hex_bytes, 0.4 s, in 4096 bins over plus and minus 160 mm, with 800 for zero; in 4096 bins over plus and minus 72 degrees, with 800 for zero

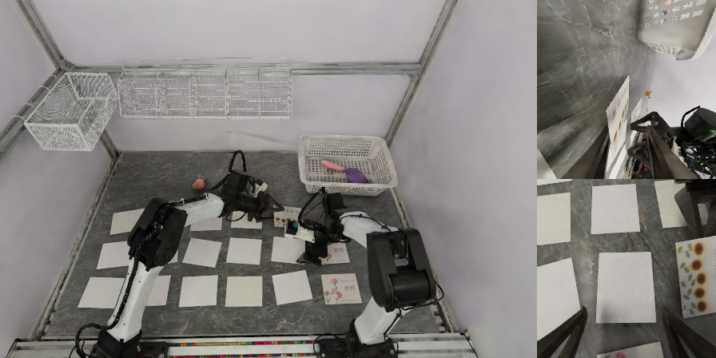R 112 849 404, -57 82 6, 11 1 99, 91. L 35 832 527, 88 47 2, 47 -88 4, 45. Camera 883, 1 78 63, 100 -1 0

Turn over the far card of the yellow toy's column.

7CB8208568087F87EF0008037D77887FD80280480B
